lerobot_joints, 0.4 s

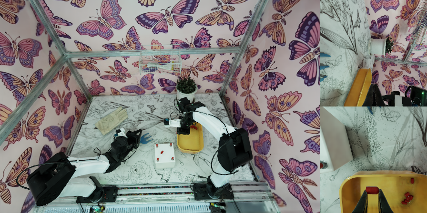R joints 22 95 77 -63 -12 -59, 294 -148 138, 5 26 -97, 99 -13 2, 17. L joints -43 77 18 46 -15 -93, 297 83 153, 86 -46 -22, 20 -11 97, 0. Camera -134 -38 874, 65 0 -76, -2 -100 -2
{"right_j1.pos": 22.2, "right_j2.pos": 95.4, "right_j3.pos": 77.3, "right_j4.pos": -63.4, "right_j5.pos": -11.6, "right_j6.pos": -59.5, "right_grip.pos": 18, "left_j1.pos": -43.0, "left_j2.pos": 76.8, "left_j3.pos": 17.8, "left_j4.pos": 45.9, "left_j5.pos": -14.5, "left_j6.pos": -92.8, "left_grip.pos": 0}

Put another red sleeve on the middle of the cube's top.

{"right_j1.pos": 34.8, "right_j2.pos": 84.8, "right_j3.pos": 73.9, "right_j4.pos": -66.9, "right_j5.pos": -7.3, "right_j6.pos": -32.0, "right_grip.pos": 15, "left_j1.pos": -43.0, "left_j2.pos": 76.8, "left_j3.pos": 17.8, "left_j4.pos": 45.9, "left_j5.pos": -14.5, "left_j6.pos": -92.8, "left_grip.pos": 0}
